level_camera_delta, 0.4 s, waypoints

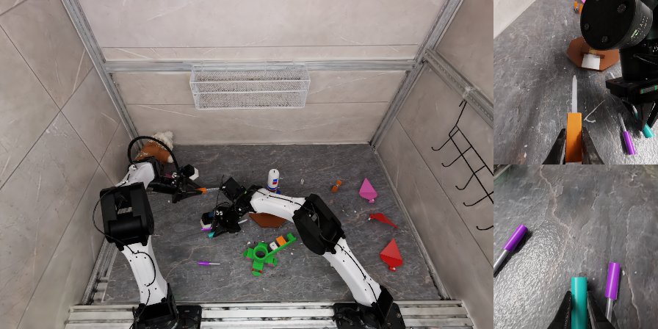R -118 872 396, -65 69 -32, -44 1 90, 14. L -183 773 518, 85 50 15, 18 0 -98, 14. Camera 897, 0 77 64, 100 0 0

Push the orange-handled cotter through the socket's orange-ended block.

R500512500500500500486 L500500500499499499486
